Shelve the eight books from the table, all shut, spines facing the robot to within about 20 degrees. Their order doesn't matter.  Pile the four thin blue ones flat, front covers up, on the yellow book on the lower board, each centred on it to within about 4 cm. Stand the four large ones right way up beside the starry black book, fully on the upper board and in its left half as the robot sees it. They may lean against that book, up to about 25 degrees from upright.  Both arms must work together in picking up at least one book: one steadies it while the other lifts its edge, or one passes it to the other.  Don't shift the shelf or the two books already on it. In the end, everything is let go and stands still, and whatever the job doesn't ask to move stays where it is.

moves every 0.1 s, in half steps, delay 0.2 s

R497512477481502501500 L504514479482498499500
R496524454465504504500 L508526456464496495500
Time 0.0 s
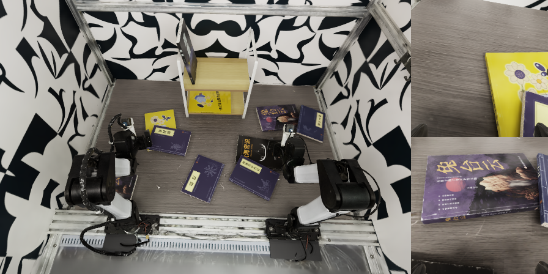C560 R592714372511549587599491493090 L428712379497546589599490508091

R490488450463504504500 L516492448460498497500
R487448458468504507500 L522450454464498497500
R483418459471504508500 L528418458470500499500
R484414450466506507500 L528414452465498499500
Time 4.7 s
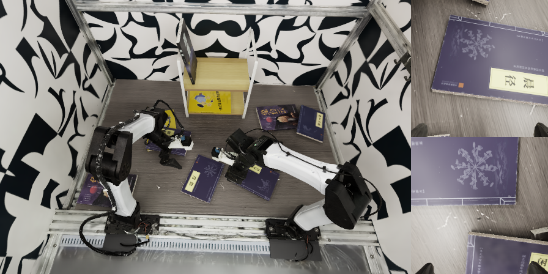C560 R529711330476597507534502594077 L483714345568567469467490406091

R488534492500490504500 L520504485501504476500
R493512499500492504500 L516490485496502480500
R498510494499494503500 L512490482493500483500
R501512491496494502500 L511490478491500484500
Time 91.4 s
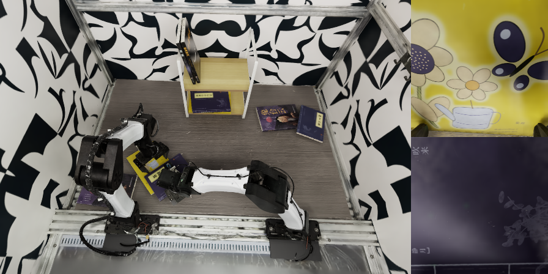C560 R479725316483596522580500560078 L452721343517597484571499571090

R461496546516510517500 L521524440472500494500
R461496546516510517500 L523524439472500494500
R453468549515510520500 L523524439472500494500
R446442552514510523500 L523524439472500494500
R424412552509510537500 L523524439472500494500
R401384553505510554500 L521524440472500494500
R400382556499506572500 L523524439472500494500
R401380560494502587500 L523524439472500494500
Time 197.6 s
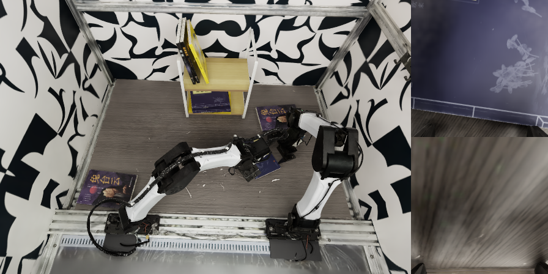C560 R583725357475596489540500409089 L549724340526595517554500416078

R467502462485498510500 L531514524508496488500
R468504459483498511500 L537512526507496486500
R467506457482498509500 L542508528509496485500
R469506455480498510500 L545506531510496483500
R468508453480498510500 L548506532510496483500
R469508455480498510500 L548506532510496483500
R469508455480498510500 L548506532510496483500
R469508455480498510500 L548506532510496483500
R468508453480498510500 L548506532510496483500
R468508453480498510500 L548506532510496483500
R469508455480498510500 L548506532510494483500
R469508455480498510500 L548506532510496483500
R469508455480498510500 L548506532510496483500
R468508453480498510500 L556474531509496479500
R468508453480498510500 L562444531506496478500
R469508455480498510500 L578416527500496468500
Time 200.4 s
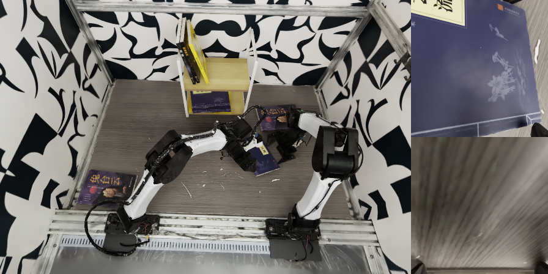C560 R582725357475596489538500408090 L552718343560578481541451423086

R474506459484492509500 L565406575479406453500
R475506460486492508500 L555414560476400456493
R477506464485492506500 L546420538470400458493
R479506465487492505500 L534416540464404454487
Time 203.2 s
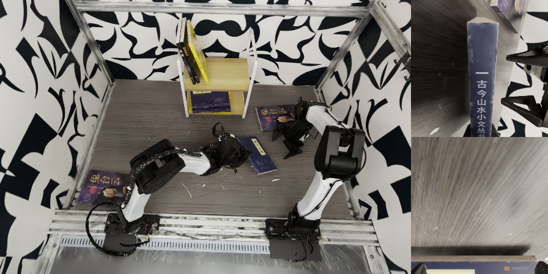C560 R587715359473595487541500409090 L554707352580545538541411521008

L504486505
hold
hold
hold
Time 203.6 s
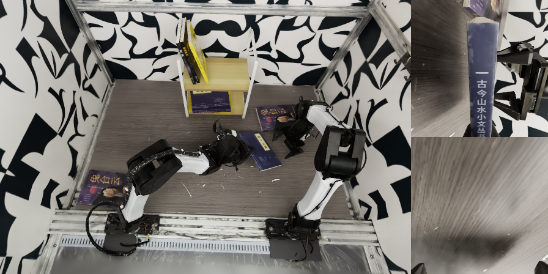C560 R587715358473596487541499409090 L555703353583540540536408518008

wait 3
R505486524510492498500 L471496525502472504493
R513474547517484495500 L442492548503444503493
R518462588536472492500 L409476552506420504493
R520460613546462490500 L384466545508406503493
R520470624551452488500 L374458534511402500493
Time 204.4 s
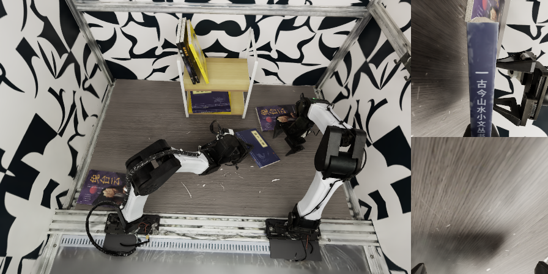C560 R588712363475597492545505411090 L551701357577540550533408522008

R520476634557446486500 L368462526514400498493
R521480636561442480500 L360468522516398498493
R521478641564440476500 L352474519516398498493
R519478637559446476500 L375484521515410500493
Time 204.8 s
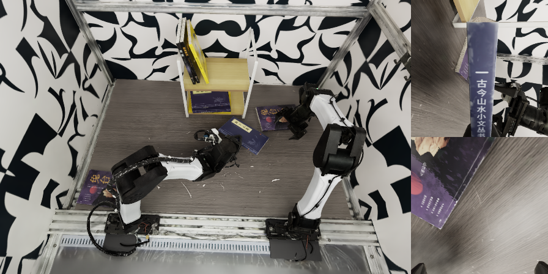C560 R592706380480597511563521425090 L537691362550532580518405526008

R517478631555452476500 L399490522513424501493
R510484598541466483500 L423504551507444506493
R504488563528478489500 L441510578502460510493
R500490541519488492500 L457524611496472512493
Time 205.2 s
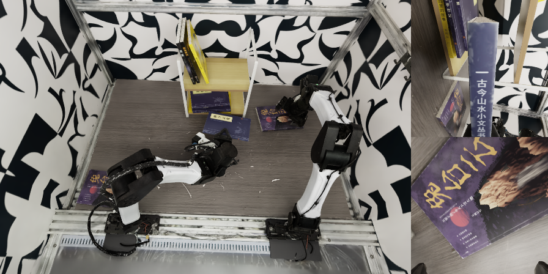C560 R595704396484594529581530449090 L523685366518522596502403522008

R498490533516492496500 L461546632492476518493
R498490531514496497500 L477562628487484521493
R498490531514496498500 L489570617483490522493
R498492527512498497500 L496568607482494520493
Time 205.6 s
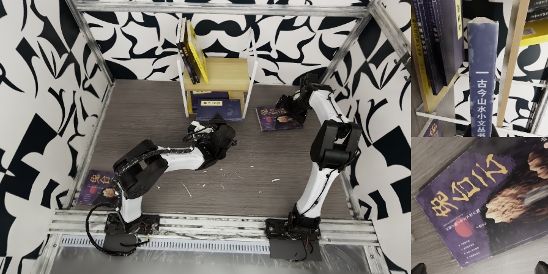C560 R596704399484593532585530456090 L515682388500519598494402519008

R499494520508498499500 L496564607483494518493
R498496512 L488568602485496517493
R500498504 L478572595484496515493
L471582566483496518493
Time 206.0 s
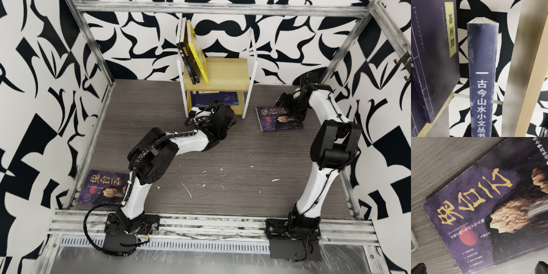C560 R596703403485592537585531458090 L514684407495521598492402521008

L472588542483498518493
L483584518486500519493
L495576509487502516493
L498566501487500516493
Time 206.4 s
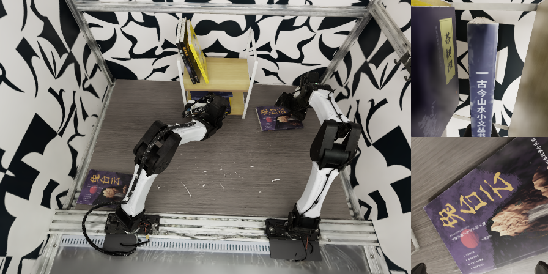C560 R596703403485592537585531458090 L509690417493524597493403523008

L497558497487498516493
L488566492478494520515
L481582484467492524515
L484576483456490524523
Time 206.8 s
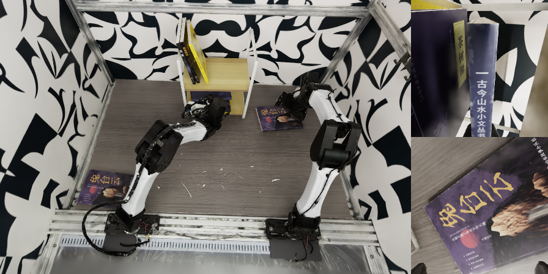C560 R596703403485592537585531458090 L509693417493526596495403525009

L484570481447488524512
L493550483450492520510
L498542484453496517500
L499558466460504518500
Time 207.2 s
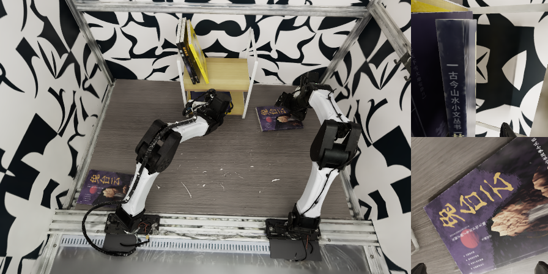C560 R596703403485592537585531458090 L510692418490536593496407535034

L504552457471508514500
L507536432484516513500
L508520408492522512500
L505504375496526512510
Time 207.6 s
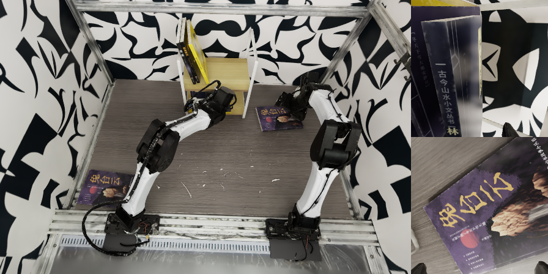C560 R596703403485592537585531458090 L511693416491547588498412547037

L513484363505528511510
L511486400504520509505
L506504446502512510500
L498524479496504512500
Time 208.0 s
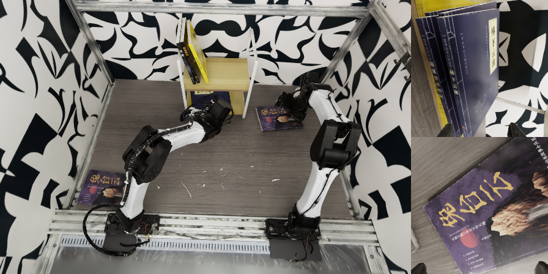C560 R596703403485592537585531458090 L512692399501547588504412547046

L486544486492500518500
L483546485490500519500
L482548483490500519500
L485542484490500517500
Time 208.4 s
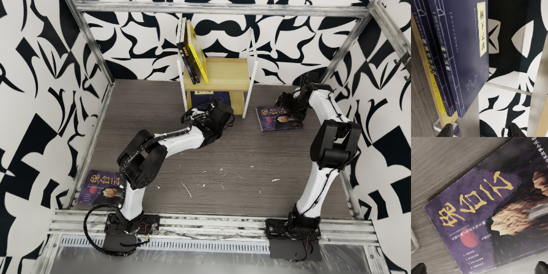C560 R596703403485592537585531458090 L514688396506543590503410543046

L489532489493500514500
L493520494496498510500
L494518496497498508500
L494516496496498506500
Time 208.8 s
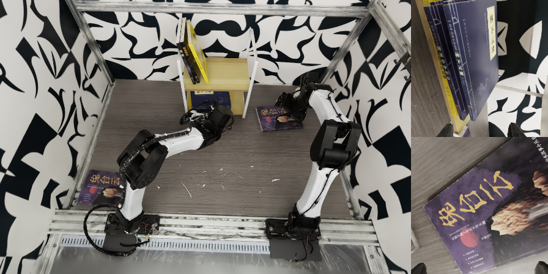C560 R596703403485592537585531458090 L513691395504546589508411545046

L496514500
L497512499
L500510500
L502506499
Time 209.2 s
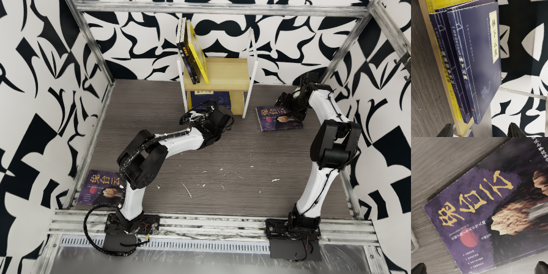C560 R596703403485592537585531458090 L512692394502547588510412546046

hold
hold
hold
hold
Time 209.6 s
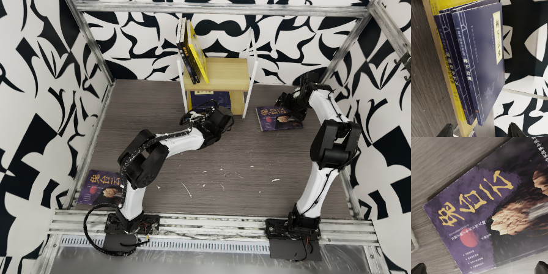C560 R596703403485592537585531458090 L512693394502547588511412547046

L495488493498512533495
L488480486498522570495
L494446481499534598479
L510408481503542609482
L518378480506548614475
L512372478505548619484
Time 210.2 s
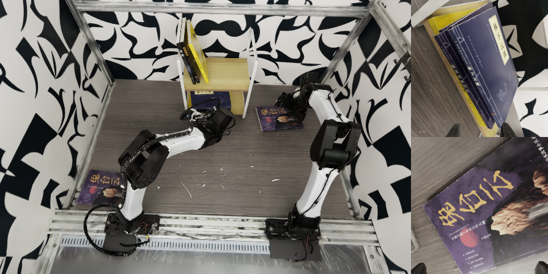C560 R596703403485592537585531458090 L510693392496550587542422547029

L510368477504548621484
L508360477506548621494
L513368490507546607500
L513382501506542595500
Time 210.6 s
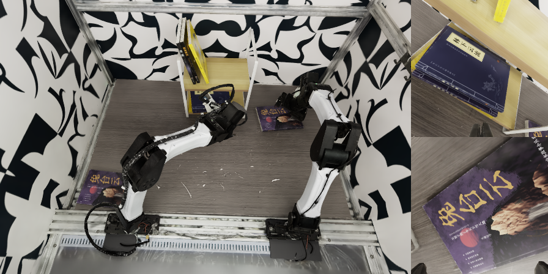C560 R596703403485592537585531458090 L516676390492544589590464526000

L507412538504528563500
L503444572502518538500
L498492607499510524500
L487530633492506518500
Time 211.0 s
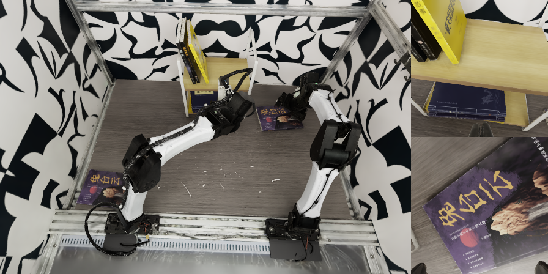C560 R596703403485592537585531458090 L520660393494538592600496509000

L491526648499504507500
L501504651505504496500
L503490607507506491500
L499490561505508491500
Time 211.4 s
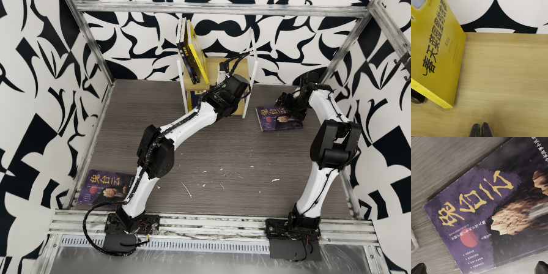C560 R596703403485592537585531458090 L517668417488539591599504512000

L496498528502508495500
L496498523504508494500
L489498520506508493500
L476500516504506494500
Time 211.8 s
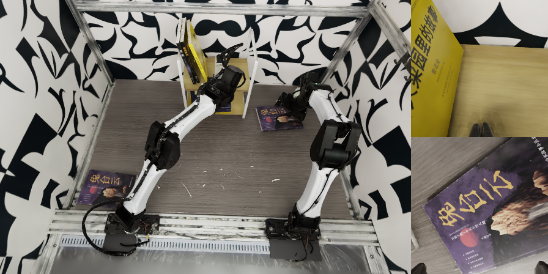C560 R596703403485592537585531458090 L515669424488539591599503511000

L468484511505506491500
L461486505500506496500
L456488503
L456488503
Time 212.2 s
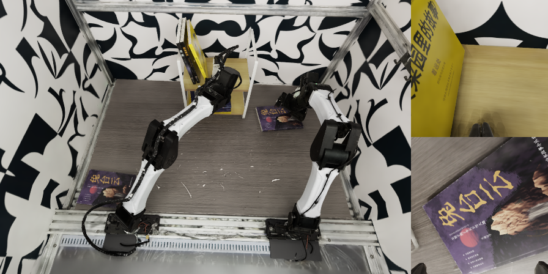C560 R596703403485592537585531458090 L513671426490537592599502510000

L455492501
L452496498497502499500
L461494499
L470494501
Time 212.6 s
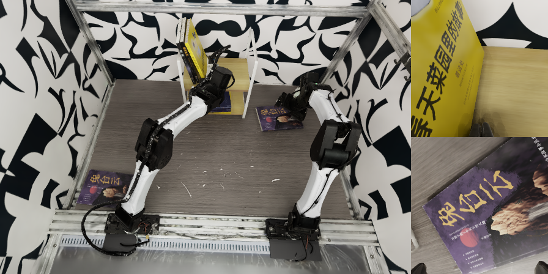C560 R596703403485592537585531458090 L507671426491536593600501510000

L481496501
L482494499
L482494499
L482494499
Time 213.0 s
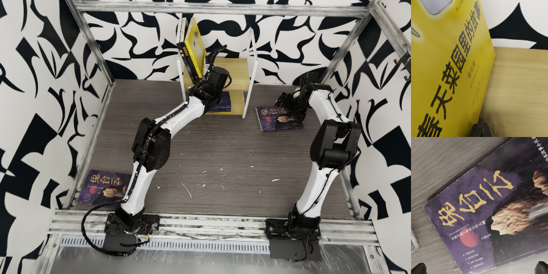C560 R596703403485592537585531458090 L505671426490536593599501510000

L485496500
L487496499
L491496499
L493496499
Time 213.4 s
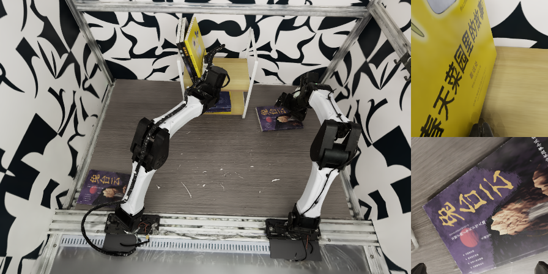C560 R596703403485592537585531458090 L504671426492537592600500509000

L493496499
L493496499
L496496500
L496496500
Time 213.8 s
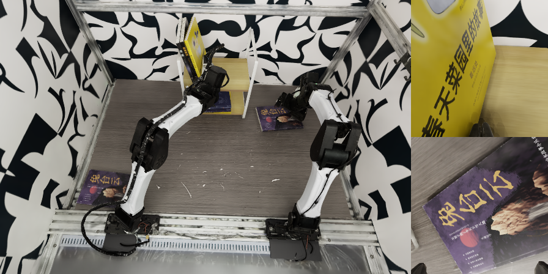C560 R596703403485592537585531458090 L504671426492538592600501508000

L496496502
L498496501
L498496501
L498496501
L498496501
L498496501
L498496501
L498496501
L498496501
L500496500
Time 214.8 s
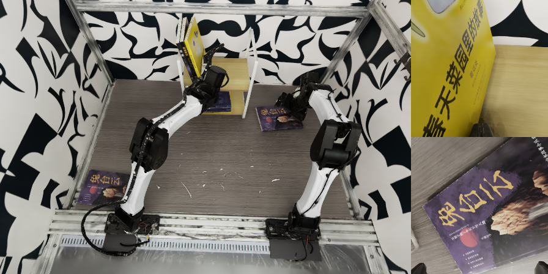C560 R596703403485592537585531458090 L503671426492539592600501509000

L501496502
L501496502
L523476497
L546456490
L545456493
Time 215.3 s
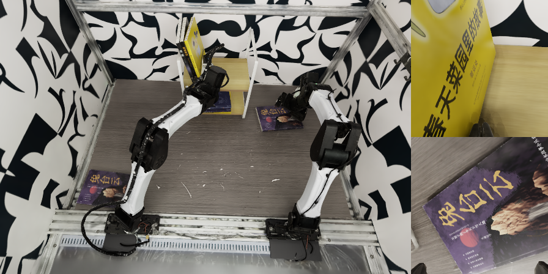C560 R596703403485592537585531458090 L503671426491539592600502509000

L543482495
L542520496498504496500
L540530499498504496500
L540514449500504494500
